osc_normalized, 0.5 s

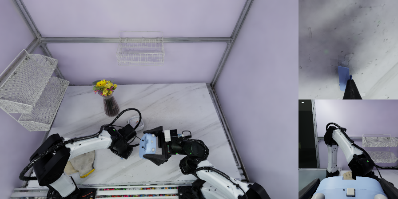R 133 -50 303, 0 96 27, 100 0 0, 90. L 193 69 27, 3 -10 -99, -51 -86 7, 1. Camera -119 -52 889, 63 -2 -78, -2 -100 1

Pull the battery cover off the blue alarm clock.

[0.000, 0.000, 0.000, 0.000, 0.000, 0.000, -0.04, -0.001, -0.002, -0.002, -0.004, -0.008, -0.005, 1.00]
